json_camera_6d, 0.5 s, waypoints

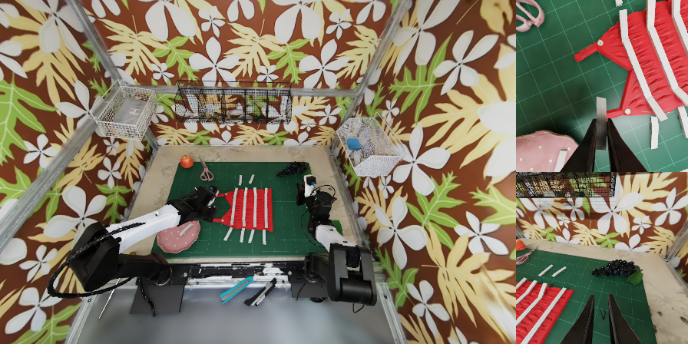R 198 61 864, -26 -63 73, 97 -19 18, 20. L -220 185 863, 13 21 97, 92 33 -20, 12. Camera 880, 2 -60 -80
{"right": {"position": [0.198, 0.061, 0.864], "rotation": [-0.029, -0.749, -0.662, 0.966, -0.192, 0.175], "gripper": 0.020}, "left": {"position": [-0.220, 0.185, 0.863], "rotation": [0.358, -0.921, 0.150, 0.924, 0.327, -0.197], "gripper": 0.012}}

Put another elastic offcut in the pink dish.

{"right": {"position": [0.198, 0.061, 0.864], "rotation": [-0.029, -0.749, -0.662, 0.966, -0.192, 0.176], "gripper": 0.019}, "left": {"position": [-0.291, 0.235, 0.827], "rotation": [0.360, -0.924, 0.131, 0.921, 0.329, -0.208], "gripper": 0.000}}
